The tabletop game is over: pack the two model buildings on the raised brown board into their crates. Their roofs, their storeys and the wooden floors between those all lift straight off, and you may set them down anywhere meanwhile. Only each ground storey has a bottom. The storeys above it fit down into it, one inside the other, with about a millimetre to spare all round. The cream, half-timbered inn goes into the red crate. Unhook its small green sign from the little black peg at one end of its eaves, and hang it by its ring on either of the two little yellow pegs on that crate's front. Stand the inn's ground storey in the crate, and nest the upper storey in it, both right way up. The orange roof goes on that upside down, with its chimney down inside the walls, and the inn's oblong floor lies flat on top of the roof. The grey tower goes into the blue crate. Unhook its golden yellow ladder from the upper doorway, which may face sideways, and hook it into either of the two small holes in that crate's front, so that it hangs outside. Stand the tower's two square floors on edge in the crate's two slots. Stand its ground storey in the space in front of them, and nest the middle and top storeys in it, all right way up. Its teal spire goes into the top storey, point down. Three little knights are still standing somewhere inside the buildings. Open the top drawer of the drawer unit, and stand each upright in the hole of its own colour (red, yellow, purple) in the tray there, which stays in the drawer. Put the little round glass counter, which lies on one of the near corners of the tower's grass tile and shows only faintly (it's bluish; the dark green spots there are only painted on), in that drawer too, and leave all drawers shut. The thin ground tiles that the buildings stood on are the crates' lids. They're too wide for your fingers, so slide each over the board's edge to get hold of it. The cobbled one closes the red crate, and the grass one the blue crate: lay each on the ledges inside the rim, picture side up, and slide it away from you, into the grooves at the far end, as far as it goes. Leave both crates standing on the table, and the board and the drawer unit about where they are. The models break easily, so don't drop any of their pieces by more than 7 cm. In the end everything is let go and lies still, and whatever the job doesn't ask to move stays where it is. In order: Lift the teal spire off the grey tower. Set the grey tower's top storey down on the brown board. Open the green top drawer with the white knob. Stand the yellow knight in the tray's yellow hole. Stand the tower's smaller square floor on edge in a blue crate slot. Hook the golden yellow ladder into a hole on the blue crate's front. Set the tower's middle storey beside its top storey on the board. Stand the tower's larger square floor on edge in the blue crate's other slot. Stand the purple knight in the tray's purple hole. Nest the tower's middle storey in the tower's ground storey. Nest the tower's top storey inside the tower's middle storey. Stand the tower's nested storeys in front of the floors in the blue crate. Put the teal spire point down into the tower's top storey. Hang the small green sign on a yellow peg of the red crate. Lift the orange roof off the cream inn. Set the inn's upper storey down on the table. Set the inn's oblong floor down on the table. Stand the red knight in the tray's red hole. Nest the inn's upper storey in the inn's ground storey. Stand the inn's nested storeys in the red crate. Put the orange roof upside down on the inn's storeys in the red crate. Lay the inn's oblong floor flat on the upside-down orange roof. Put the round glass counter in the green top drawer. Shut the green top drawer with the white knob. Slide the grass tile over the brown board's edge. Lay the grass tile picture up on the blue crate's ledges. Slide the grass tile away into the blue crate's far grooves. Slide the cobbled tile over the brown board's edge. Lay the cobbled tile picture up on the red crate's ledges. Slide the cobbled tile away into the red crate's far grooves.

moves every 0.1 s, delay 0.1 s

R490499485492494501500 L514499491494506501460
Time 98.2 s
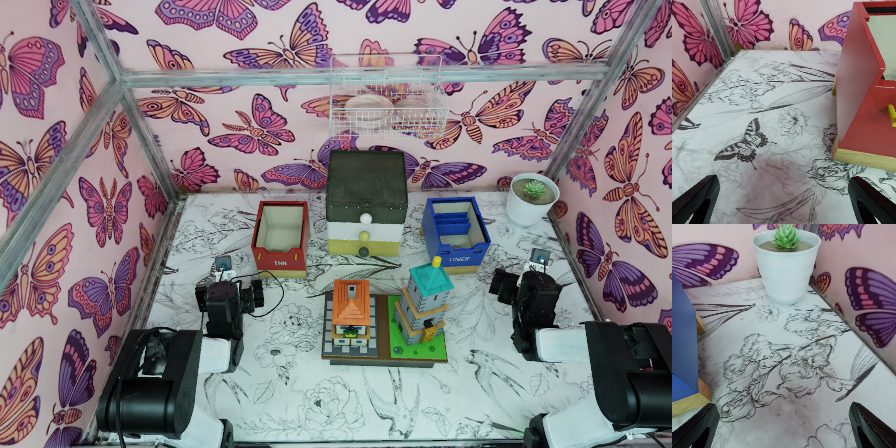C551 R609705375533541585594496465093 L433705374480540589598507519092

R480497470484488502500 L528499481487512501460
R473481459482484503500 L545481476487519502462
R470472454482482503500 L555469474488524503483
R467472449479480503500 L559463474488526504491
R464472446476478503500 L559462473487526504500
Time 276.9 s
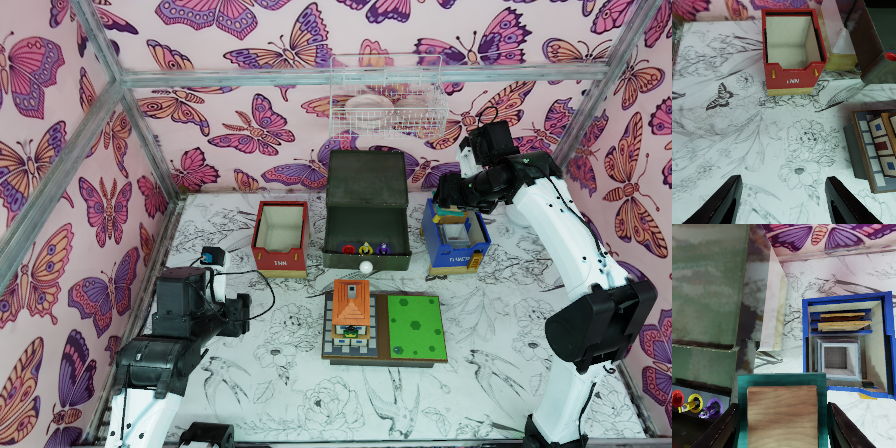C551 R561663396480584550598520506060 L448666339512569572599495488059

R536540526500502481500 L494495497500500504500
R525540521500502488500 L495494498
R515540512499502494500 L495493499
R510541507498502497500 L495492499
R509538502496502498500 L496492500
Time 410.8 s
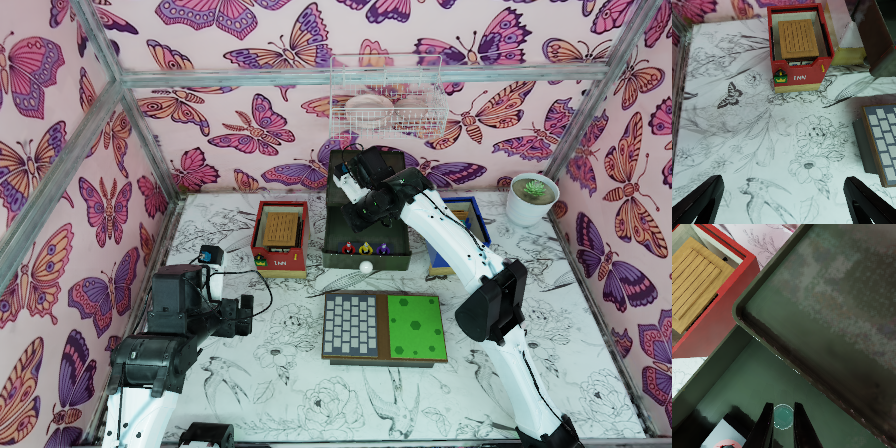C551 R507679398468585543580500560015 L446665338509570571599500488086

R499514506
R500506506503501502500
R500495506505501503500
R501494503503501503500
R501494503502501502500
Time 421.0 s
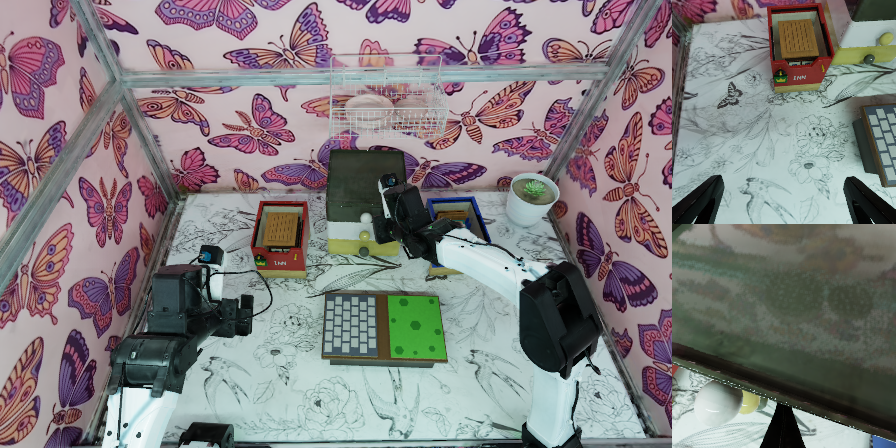C551 R526685403478563575596500528000 L446665338509570571599500488086

R499496502
R499496502
R500497501
R500496502
R500496501
R500497501
R500497501
R500497501
R500497501
R500498501
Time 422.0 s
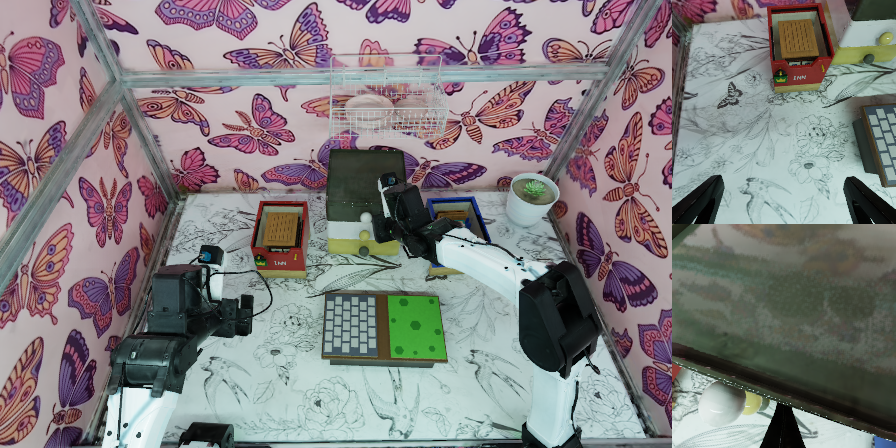C551 R525684404477562575596501528000 L446665338509570571599500488086

hold
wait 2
R501498485499501499500
R501496471497502499500
R506500455491504497540
R511504443484505496540
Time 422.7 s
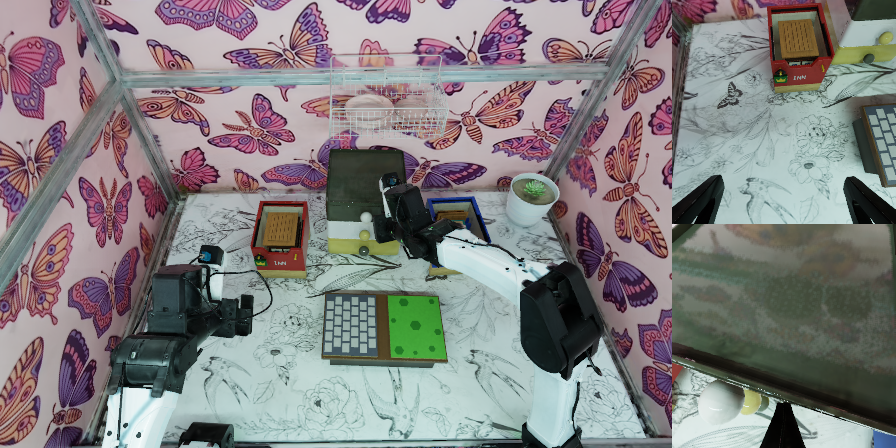C551 R526683402479561576597501526007 L446665338509570571599500488086

R516514436475506495530
R524528433468507493505
R533539427459510491500
R536540421453512491500
R535534418452513492500
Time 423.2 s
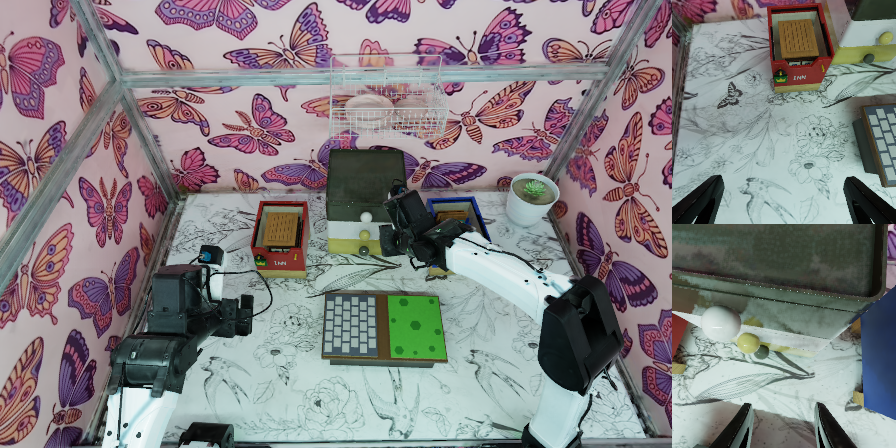C551 R531685387486577562599505516044 L446665338509570571599500488086

R536534416451513491500
R533537424454511491500
R530538433458509492500
R524540450467507492500
R517540461475504493500
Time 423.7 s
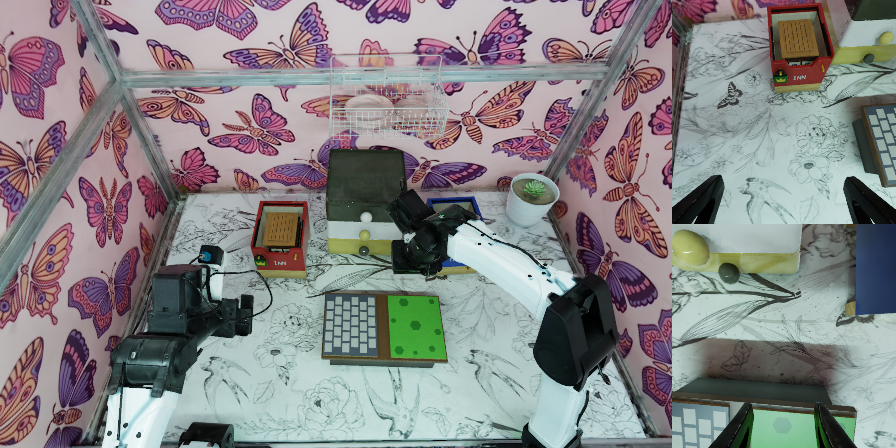C551 R538692370493596529600507500044 L446665338509570571599500488086

R511534469482502494500
R511532471484500494500
R511525473486500494500
R511520475487500494500
R511516475488500494500
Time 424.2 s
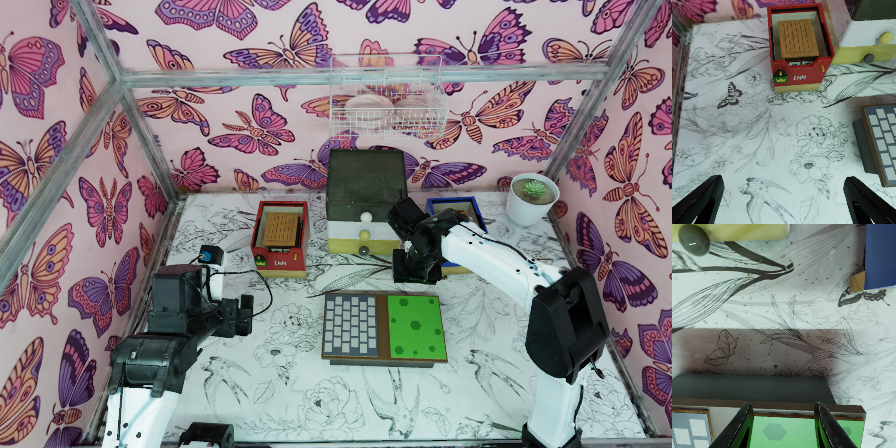C551 R539698368495598520600506497044 L446665338509570571599500488086

R512515474488500494500
R512515474488499494500
R512516473487499494500
R512513475488499494500
R510509479490499495500
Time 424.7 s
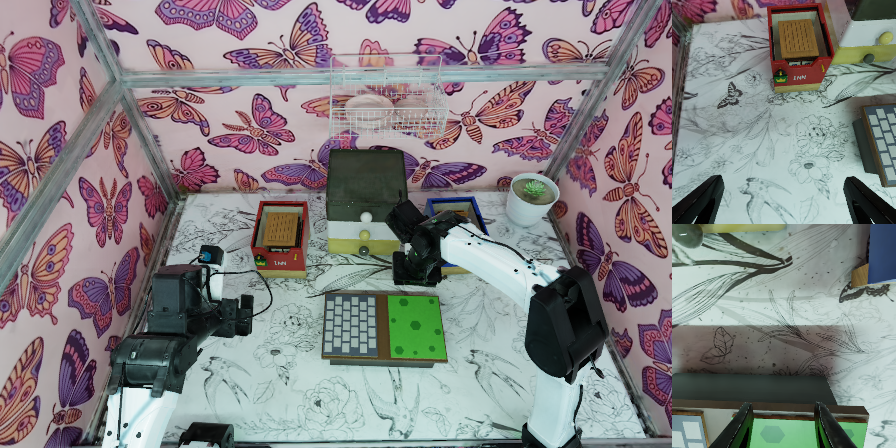C551 R539700366495598517600505497044 L446665338509570571599500488086

R508505484493500496500
R505503489495500497500
R503501494497500498500
R501500497
hold
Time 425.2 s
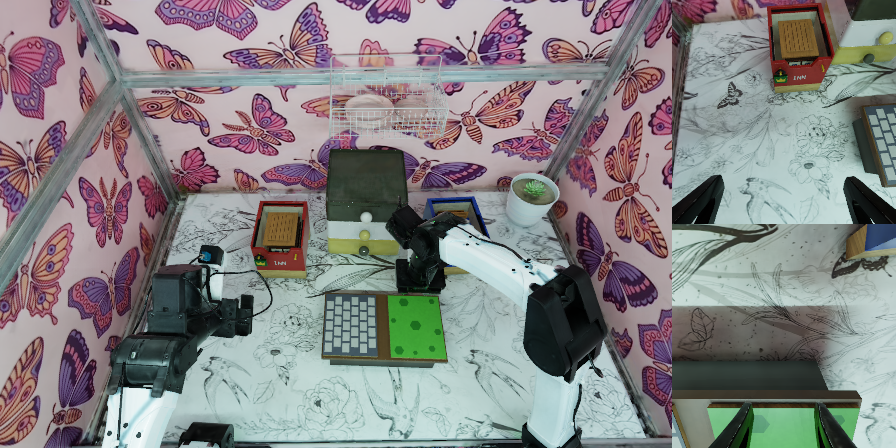C551 R542702362500600510600501497044 L446665338509570571599500488086

R499499502
R499499502
R499498503
R498499502
R499499502
R499499502
R499499503
R499499502
R499499502
R499499502
R499499502
hold
R499501503502500500500
R500503505
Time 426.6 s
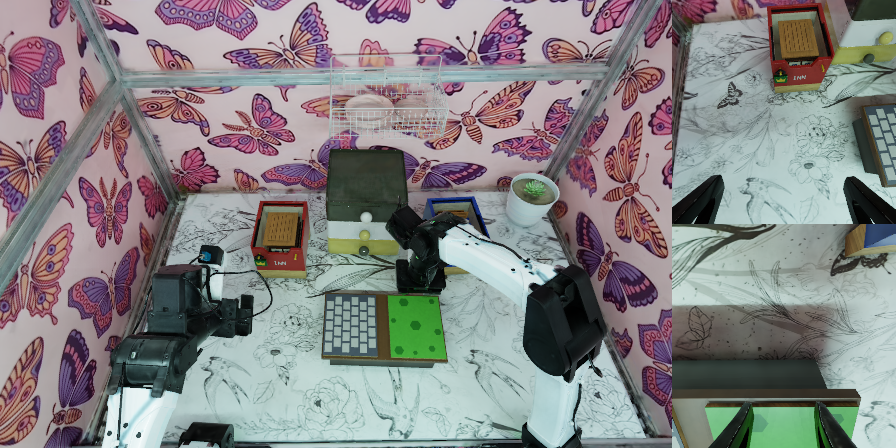C551 R542702362500600509600501496044 L446665338509570571599500488086

R501505505
R502507503
R502506501
R503505500
R504504499
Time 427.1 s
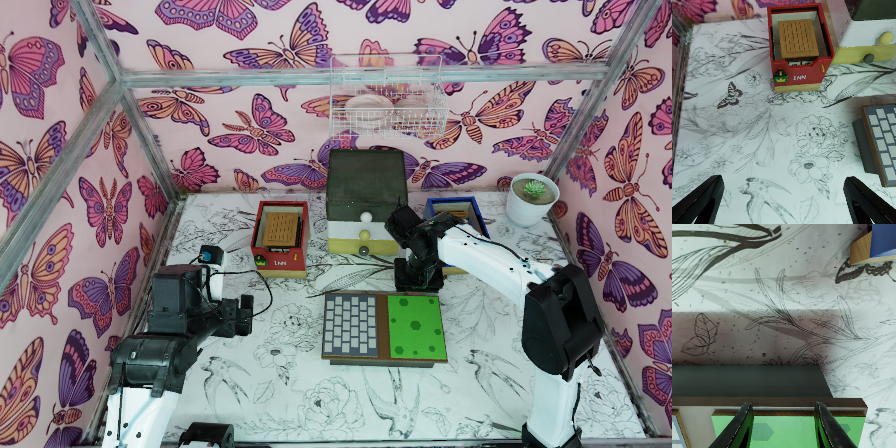C551 R541703363498599511600502496044 L446665338509570571599500488086

R504504498
R504504498
R504505498
R504504498
R504504498
R503502499
R502501500
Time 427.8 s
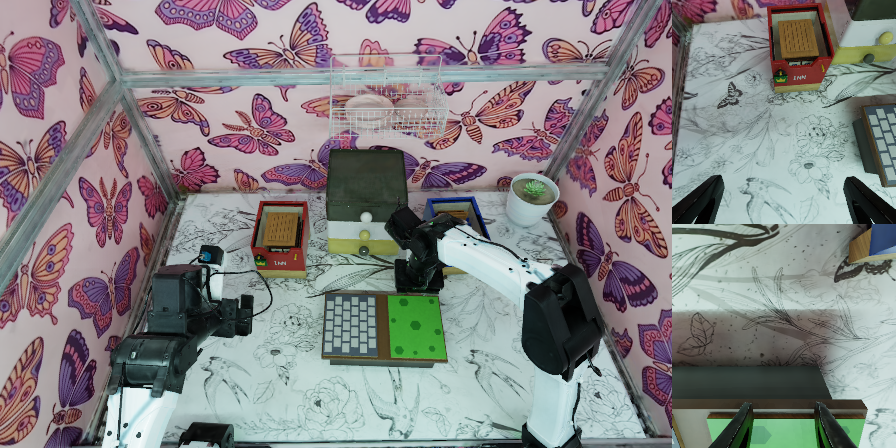C551 R541704363499599511600501496044 L446665338509570571599500488086

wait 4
R498500498
R497501496
R497501489
R497501484
R497499480
R497499475
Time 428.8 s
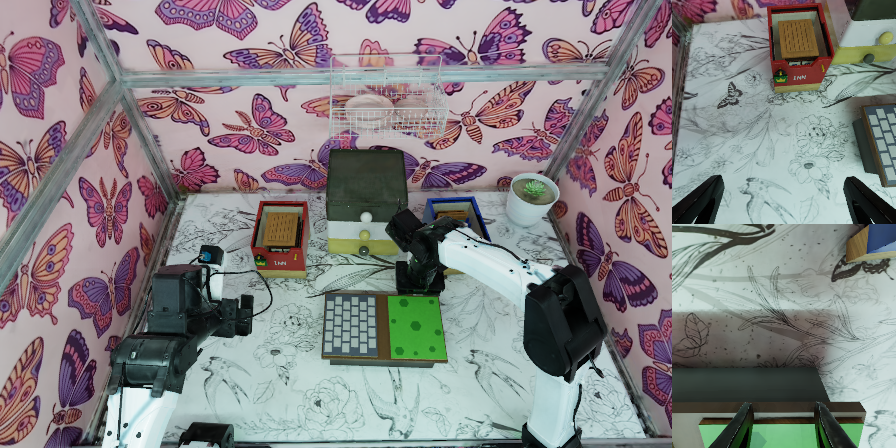C551 R542705362500599513600500496044 L446665338509570571599500488086

R497498475
R497499475497501500500
R498498476497501500500
R498499475496500501500
R498498475496500501500
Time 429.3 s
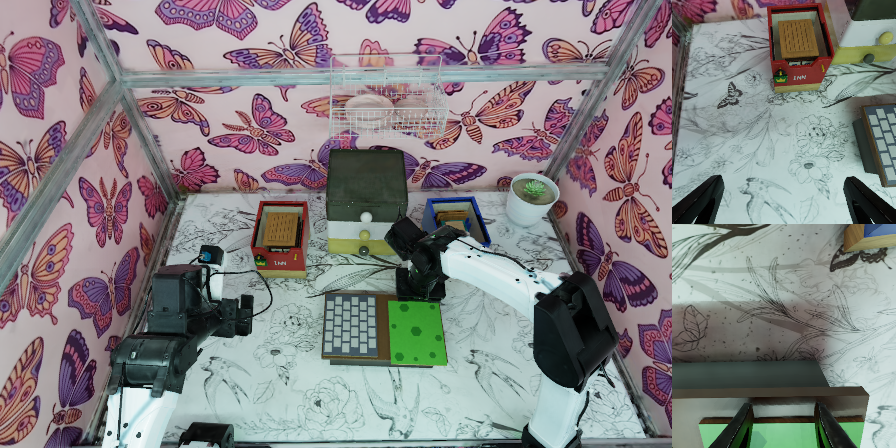C551 R542705359501599516600500495044 L446665338509570571599500488086

R498498476495499501500
R498498475495499500500
R498497476495499500500
R498497478495499500500
R498497481495499500500
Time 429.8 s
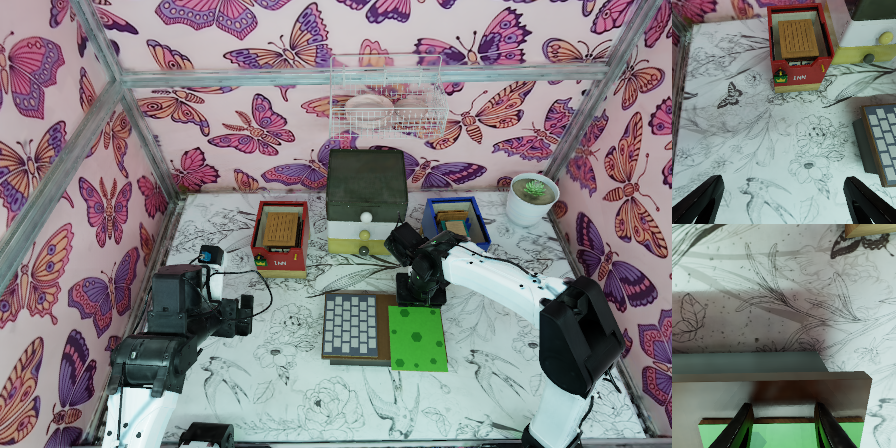C551 R542705356501599516600500496044 L446665338509570571599500488086

R499498482495499501500
R499497483496499501500
R500500500500500500500
R500500500
R500500503
